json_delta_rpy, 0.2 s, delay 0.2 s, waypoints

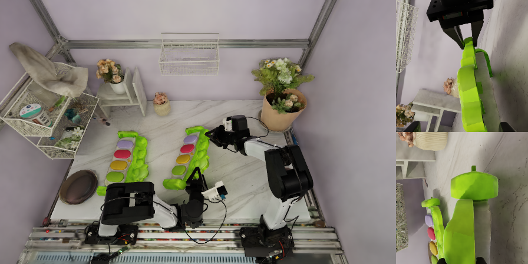R 410 -82 119, 44 76 -48, -13 -47 -87, 23. L 208 -40 134, 99 -10 -3, -6 -28 -96, 61. Camera -139 -46 894, 59 2 -81, 2 -100 -1

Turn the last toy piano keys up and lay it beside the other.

{"right": {"position": {"x": -1.9, "y": -0.3, "z": -4.2}, "rotation": {"roll": -0.6, "pitch": 1.7, "yaw": -0.3}, "grip": 0.09}, "left": {"position": {"x": 4.2, "y": 2.1, "z": -9.0}, "rotation": {"roll": -8.4, "pitch": 1.5, "yaw": -2.7}, "grip": 0.68}}
